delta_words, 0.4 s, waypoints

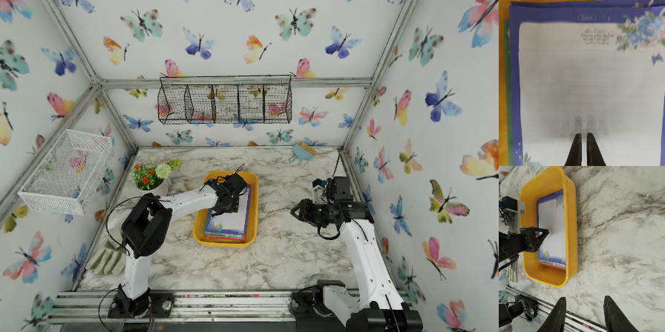R 161 697 360, -50 77 40, 82 57 -6, 40. L -97 846 474, -1 93 36, 99 5 -9, 8. Camera 901, -1 77 63, 100 1 0

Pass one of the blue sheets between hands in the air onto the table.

R tipaway 0 open 1 L left 4 down 20 near 1 tipaway 1 cw 1 tipleft 2 close 1
